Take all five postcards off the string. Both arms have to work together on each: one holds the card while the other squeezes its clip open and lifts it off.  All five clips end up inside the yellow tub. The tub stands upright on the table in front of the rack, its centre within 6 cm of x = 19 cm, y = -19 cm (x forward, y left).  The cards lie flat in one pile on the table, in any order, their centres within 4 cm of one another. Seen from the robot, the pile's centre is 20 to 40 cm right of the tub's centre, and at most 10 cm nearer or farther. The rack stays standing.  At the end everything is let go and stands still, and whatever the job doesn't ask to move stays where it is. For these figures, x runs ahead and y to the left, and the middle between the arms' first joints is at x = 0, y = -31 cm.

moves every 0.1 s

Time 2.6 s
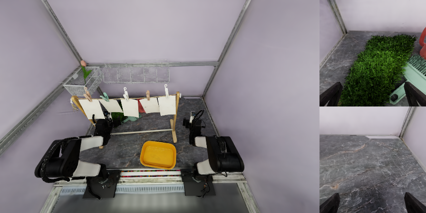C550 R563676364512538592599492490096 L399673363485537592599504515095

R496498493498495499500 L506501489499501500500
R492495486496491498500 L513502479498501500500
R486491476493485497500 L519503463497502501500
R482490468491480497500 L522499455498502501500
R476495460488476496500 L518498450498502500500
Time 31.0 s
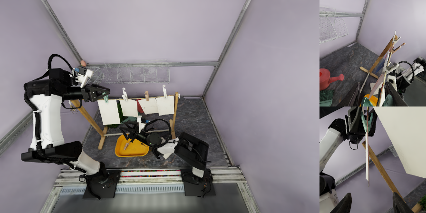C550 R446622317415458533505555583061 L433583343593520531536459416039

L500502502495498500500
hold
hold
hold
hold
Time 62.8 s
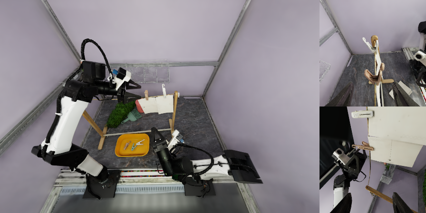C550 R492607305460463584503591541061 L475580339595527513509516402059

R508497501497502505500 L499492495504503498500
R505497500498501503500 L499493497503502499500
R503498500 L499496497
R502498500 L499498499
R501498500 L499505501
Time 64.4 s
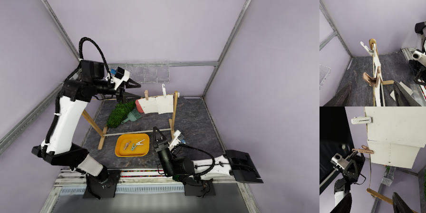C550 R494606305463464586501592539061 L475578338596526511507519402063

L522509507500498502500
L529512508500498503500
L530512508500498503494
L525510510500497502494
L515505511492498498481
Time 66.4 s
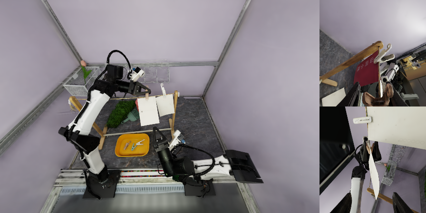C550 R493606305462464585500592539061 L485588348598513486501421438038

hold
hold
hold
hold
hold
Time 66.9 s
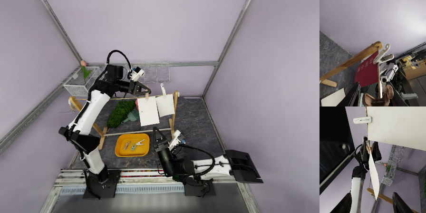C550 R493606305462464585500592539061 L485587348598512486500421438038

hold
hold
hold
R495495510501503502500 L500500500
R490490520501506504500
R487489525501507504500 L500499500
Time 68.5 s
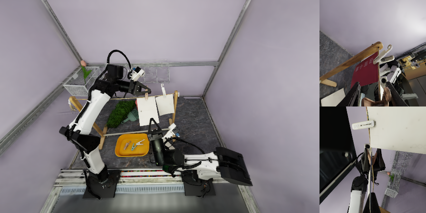C550 R489601315474460588498591541001 L485587348598512486501421439038

R497503500
R498503500 L499497498501500500491
R498502500 L499495496501500500491
R499502500 L500495496500500500475
R499502500 L500495496500500500479
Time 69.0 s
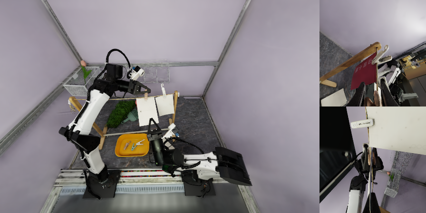C550 R489601315473460588498591541001 L485586347598512485500422438022

L500496497499500500488
L500498498499499500493
R500504495498499499500 L501499499499499500493
R500507490497498499500 L501499499499499500493
R502510486496497498500 L500495497513498500490
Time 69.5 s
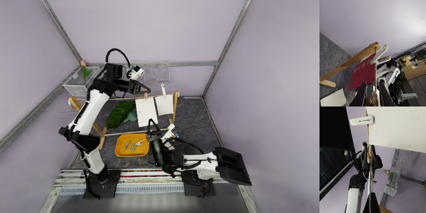C550 R487602314471461587499591541001 L485586347598512485500422437017

R505512484495497498500 L500491494528497500490
R508509490496499499500 L499487490540497500504
R509505496497501500500 L499486487547496501500
R508504499497502500500 L498486490536496501490
R507504499498502500500 L499486493523497500490
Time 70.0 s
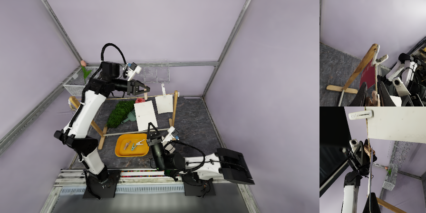C550 R487604311468463587500592539001 L484583347599516494502452412017

R507503499 L499484498512498499504
R507503499 L499481501507498498500
R507501500 L500481502505498497490
R506499500 L501489504501498498490
R504499500 L503497505499498499504
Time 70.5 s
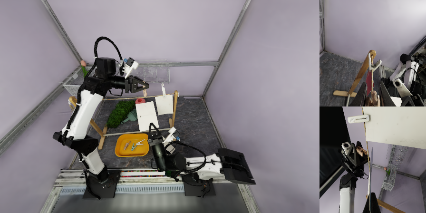C550 R489604310469464588500593537001 L484576346599513496502460408017

L503498505
L503498504500499499490
L502499503
L502499503500499500504
L503500502
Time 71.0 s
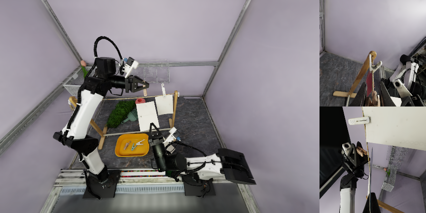C550 R489604310469464588500593537001 L484576347599513497502460408017

L502500502500499500490
L501500502
L500500501500500500504
hold
L500501500500500500490
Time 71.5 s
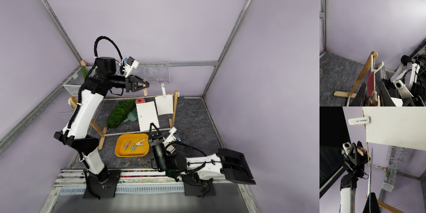C550 R489604310469464588500593537001 L484576347599513498503460408017

hold
L500500500500500500504
hold
R499502495499497498500 L500495493500497502500
R498503491498493496500 L500490487500493504490
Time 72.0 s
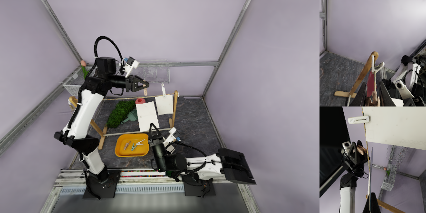C550 R489605310468465588501593537001 L484576348599514499505460409017

R500507488497489493500 L498490475500488509490
R501510487497487492500 L496492465499485512504
R499520489496484489500 L487509456498482520500
R496529490495482486500 L478522452499480525500
R497539494494481484500 L469544454499481531490
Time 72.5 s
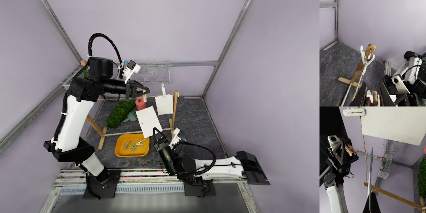C550 R493609305451472583504594534001 L484577334594532515527461412017

R499545497493480483500 L464565459497482535490
R503555502490480482500 L461582470496484536504
R506562503488480481500 L459589477496486535500
R509568503485480480500 L457588482498489532500
R511573501483479480500 L457582484501491528490
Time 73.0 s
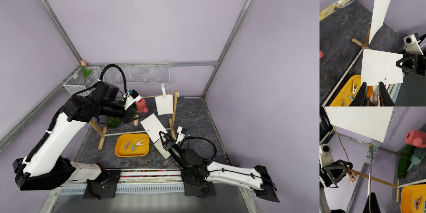C550 R500626309434491574517595527001 L471610321568569523556471423017

R513573498482480481500 L459577486503493524490
R515572495481481482500 L462573490504494520504
R514569492480481484500 L465570495505495517500
R515566490480482486500 L467570499505495515500
R514563487480482489500 L468571502505495513490
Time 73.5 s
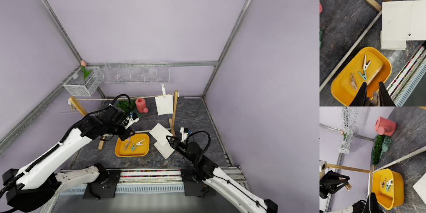C550 R511652313426522564535593509001 L456645313544587523568485428017

R513561485481482491500 L469571504506494512490
R509557483481480494500 L470569507506493510504
R506553482482479496500 L473566509506493509500
R500542482485479499500 L478558512505493507500
R495530483489480502500 L482552513505494506490
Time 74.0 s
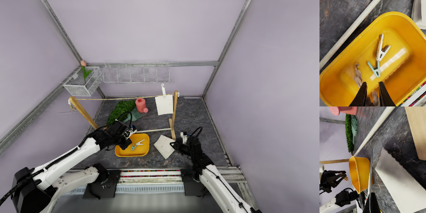C550 R518678310422547541546588485001 L444676311528593524575494435017

R493513488496483504500 L488541514504494505490
R493503495501487505500 L491537513503494504504
R495496500504491505500 L495525513502495503500
R496494502504493504500 L496518511502495502500
R497494502504496504540 L497509509502496500527
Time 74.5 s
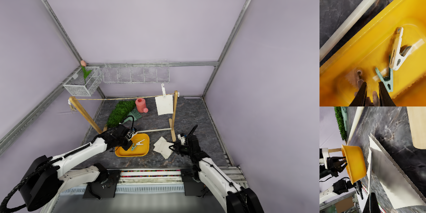C550 R516683306417548527546588484001 L442688314522594525578498438017

R498495503504498503540 L496506505502497500527
R498494504504499503540 L495503501501497501517
R499494505504499502523 L496503499
R499494505504499502515 L495502498
R499494505504500502505 L495503497
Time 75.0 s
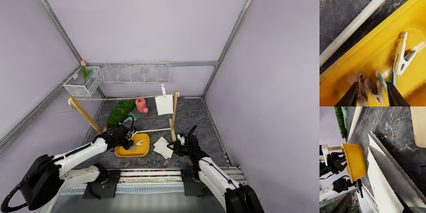C550 R516683306416547525545588485061 L442689316522593528579499439043

R500493505504500502500 L496503497
R500494505503500501500 L497502498
R500496503 L498500499
R499496502 L498500499
R499497502
R500497502
R500497502
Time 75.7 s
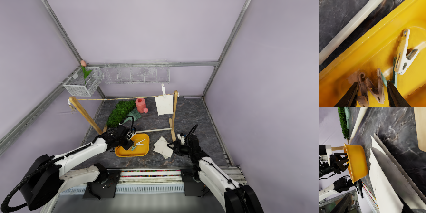C550 R516683307415546526544589488062 L441690315521594527580500440043

R500497502
R500497502
R500498501
hold
hold
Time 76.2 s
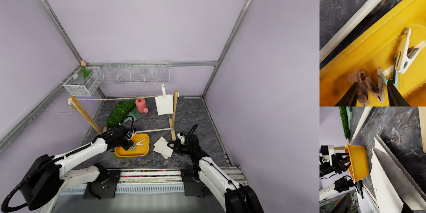C550 R516681307415545527544589489062 L441690315521594527580499440043

hold
hold
hold
hold
hold
R504500499 L502488498501502497500
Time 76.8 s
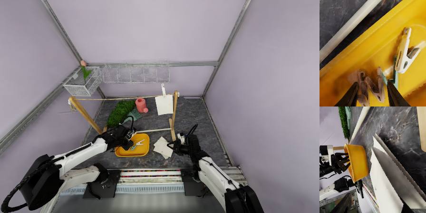C550 R516682307415546526544589488062 L441690315521594527580499440043

R508500498 L503478496503503495500
R514500496 L506463495504505492500
R516500492 L510453494505507490500
R518500487499498499500 L514443495505509488500
R519501483499496499500 L516437494505510487500
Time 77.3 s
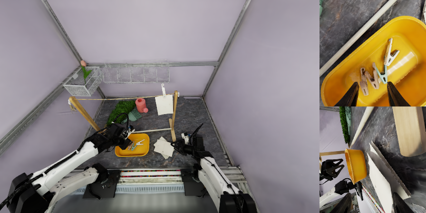C550 R523681308417546532545589487062 L443674314532588534577496437043

R518501481498495498500 L518434494504510487500
R516502479497494499500 L520433494504511487500
R504487485507492503500 L521433495504511486505
R494472492518490507500 L522433495504511486505
R485457502527488510500 L523433497504511486506
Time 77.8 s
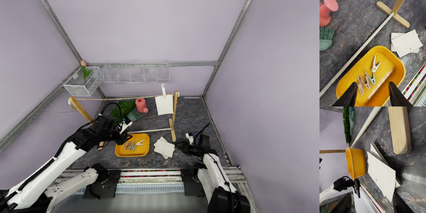C550 R529678307418546533546588493062 L449649315549579537571490430047

R483449512531488512500 L524432498504511486500
R482448516529488512500 L526433501504511486505
R483448518527488512500 L526435502503511485500
R485449518525489511500 L528434503504512485505
R487449518524489510500 L528434504504512484500
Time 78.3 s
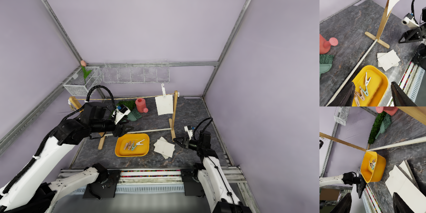C550 R524659313408521534533588535062 L458619317567564537559484421055

R488450515523489508500 L530433506504512484505
R489451514522490507500 L531434507504512483500
R489453511521490506500 L533435511504513483500
R489455509521491506500 L535436512503513482500
R490454507521491505500 L538439517503515481500
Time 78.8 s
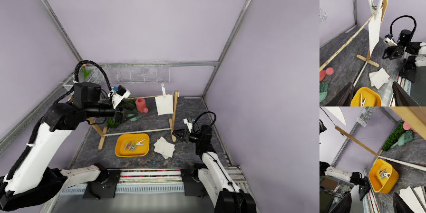C550 R520645318404506527521579558062 L469593323583546532545480413059

R490454506521491504500 L540441520503516480500
R491454505521492504500 L543450526503517480500
R491456503521492503500 L544456531503518480500
R492462502518494503500 L543470531503518482500
R492465500517494503500 L541478530503518483500
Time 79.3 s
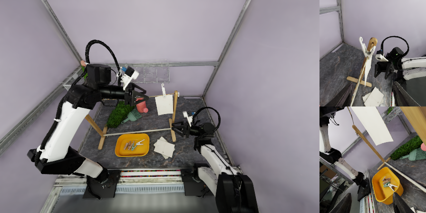C550 R518630321402497517511564576062 L484581336594529517525472407059

R493470500515495503500 L536487523503517485500
R494475500512496503500 L532488519503516486500
R495479498509497503500 L525489513504513488500
R495482498507498503500 L521489510504512489500
R496489498504499502500 L515488504505509492500
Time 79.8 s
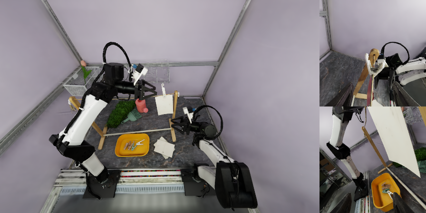C550 R516622321401493512507551586062 L493582343598519504510468406059

R497495499 L511489501505507494500
R498498500 L508490500504505495500
R498499501 L506491499504504496500
R498499501 L506493500503503496500
R498499501 L506494500503503497500
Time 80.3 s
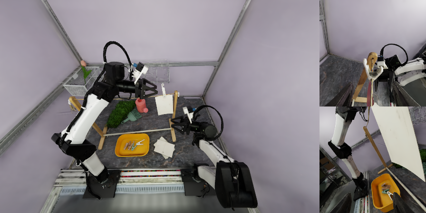C550 R516621321401493511506550586062 L494580344599515502506470405059

R498499501 L506496500503503497500
R499499502 L504498501
R500499503 L502500501
R500499503
R500500503
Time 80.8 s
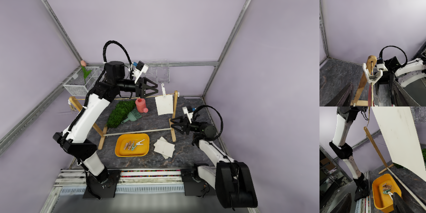C550 R516621321401493511505551586062 L495579344599513500503472404059

R500500502
hold
hold
hold
hold
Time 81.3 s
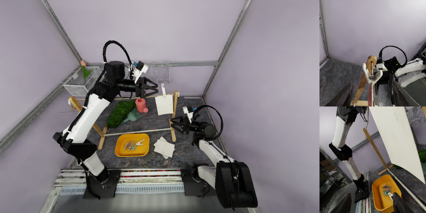C550 R516621322401492512506552585062 L495579344599513500503472404059

hold
hold
hold
hold
hold
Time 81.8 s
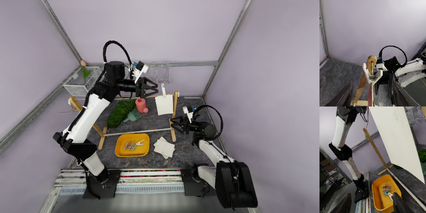C550 R516621322401492512506552585062 L495579344599513500503472404059

hold
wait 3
L508502499499500500506
L515503498499501500506
L525505498498501500500
L531506500498501499500
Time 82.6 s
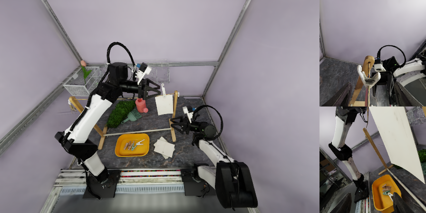C550 R516621322401492512506552586062 L500581342599514497502469405065

L530505503499500498495
L524500504500499497495
L514496507488500496477
L507495510475501496479
L504497513464503496487
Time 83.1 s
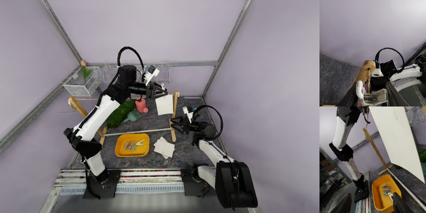C550 R516621322401492512506552585062 L507583343599512494500458409041

L503498511458506497500
L500496508469505497500
L499495505481503498500
L498491501492502498500
L498490500498501497500
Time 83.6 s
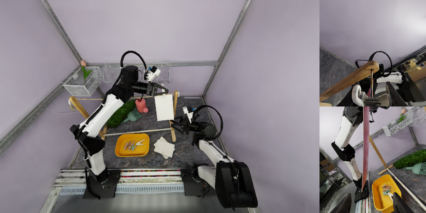C550 R516621322401492512506552585062 L508585345599508487497427431038

L498491501
L498492502502501498500
L498494502
L498496502
hold
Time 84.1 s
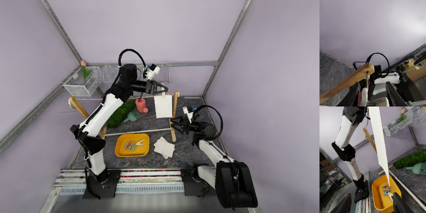C550 R516621322401492512506552585062 L508582345599505486494428430038

L500503501
L500504501
L500503501
L500503501
L500503501
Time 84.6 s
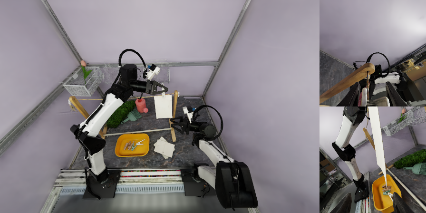C550 R516621322401492512506552585062 L508582345599505486494428430038

L500502501
hold
hold
R488489508500502508500 L500500502500499500500
R475478515501505517500 L500498504500498499500
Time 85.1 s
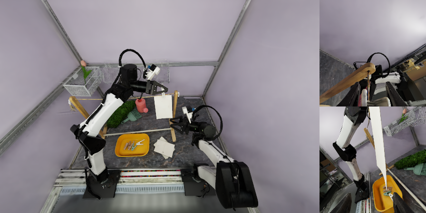C550 R515621321401491511505551586062 L507582345599506486494429430038

R471473521500507521500 L500497505
R475471527499511522500 L500497506500497499500
R486472526501513518500 L501496506500497498500
R492474522503512515500 L501496505500497498500
R499480517503510510460 L501496504
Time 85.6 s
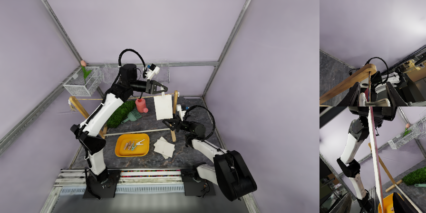C550 R503615325406471516497555584052 L507582346599505487495429430038

R501486514503507507460 L501497503
R502489511503505504460 L501498503
R502491509503504503477 L500498503
R501491507502503502490 L500498502
R501492507502502502500 L500498501
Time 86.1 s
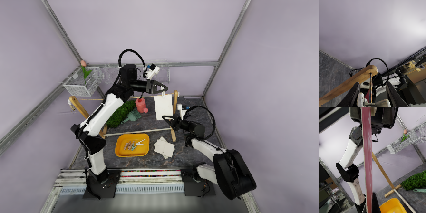C550 R504614327407468519499554584002 L508582347599505488495428430038

R501493506502502502500 L499497499
R501495505 L499497498
R501496502 L499498499501500500490
R501496501 L499498499501501500490
R501497500 L499499500501501500476
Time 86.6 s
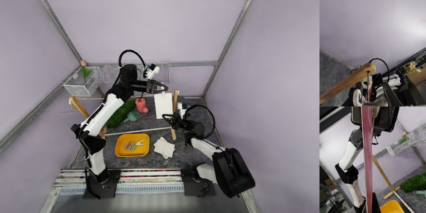C550 R503612328408467520499553585002 L508582348599504489496428431026

R501497500 L499499501501501500480
L499499500501501500488
R499503499 L500499500501501500493
R499509496498500498499 L500499499501501500493
R499514493498500497499 L500498499501501500493
